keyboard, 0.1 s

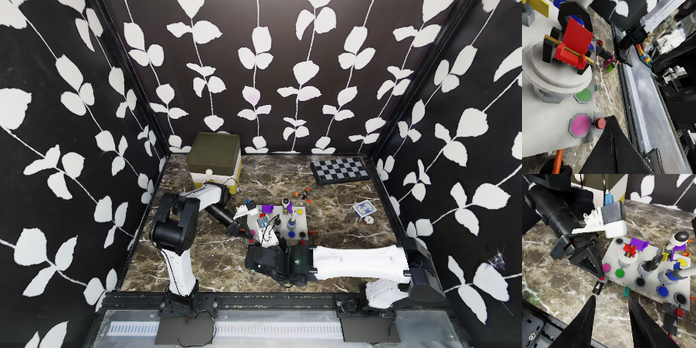R 16 702 283, -29 65 71, 93 1 37, 43. L -33 774 329, 76 46 -45, -7 -64 -77, 0. Camera 886, 1 77 63, 100 -1 0

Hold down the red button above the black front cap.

R> a3 f7 s3 e1
